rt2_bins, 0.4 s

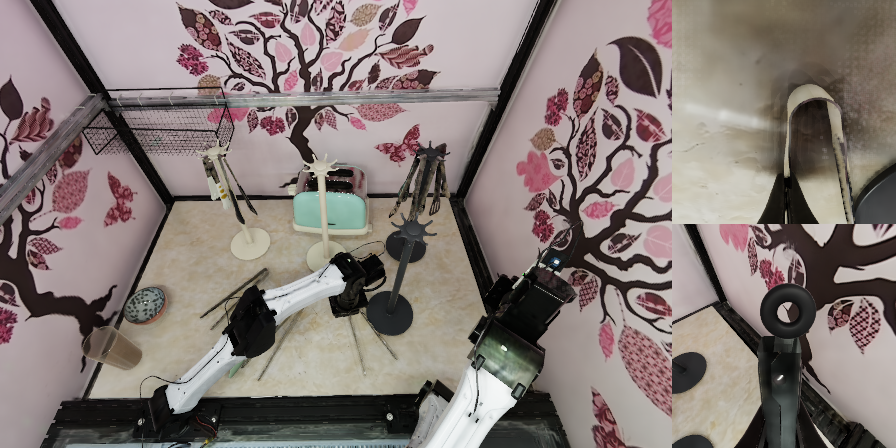R 174 -465 329, 64 -59 -48, -68 -74 0, 18. L 267 -121 14, 0 0 -100, 24 -97 0, 3. Camera -108 -95 883, 64 0 -77, -2 -100 -2

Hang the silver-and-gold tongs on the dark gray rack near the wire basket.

0 128 128 128 128 128 128 255 123 142 159 128 109 106 255
